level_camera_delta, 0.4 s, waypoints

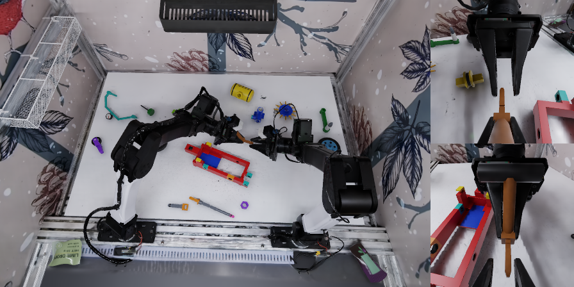R 135 808 411, -91 33 26, 26 -4 97, 23. L 87 809 429, 89 37 -25, -28 3 -96, 15. Camera 908, -1 89 45, 100 1 0

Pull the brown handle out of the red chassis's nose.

R493504507499502497499 L500499500499500501485
